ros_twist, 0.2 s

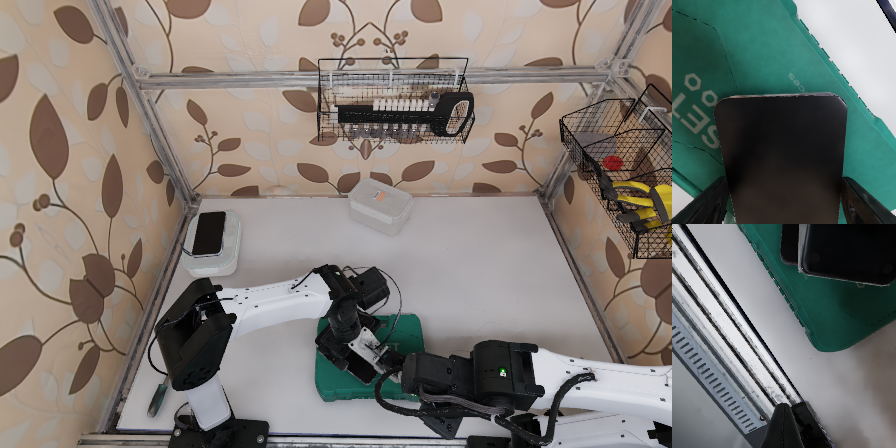R 42 -107 149, 13 22 -97, 86 -50 0, 0. L 167 30 79, -6 -16 -98, -79 62 -5, 77. Camera -176 18 893, 66 7 -75, 7 -100 -4

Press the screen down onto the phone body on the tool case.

right_twist: {linear: {x: 0.000, y: 0.000, z: 0.000}, angular: {x: 0.00, y: 0.00, z: 0.00}}
right_gripper: {position: 0.000}
left_twist: {linear: {x: 0.001, y: -0.004, z: 0.008}, angular: {x: -0.03, y: -0.01, z: 0.00}}
left_gripper: {position: 0.091}
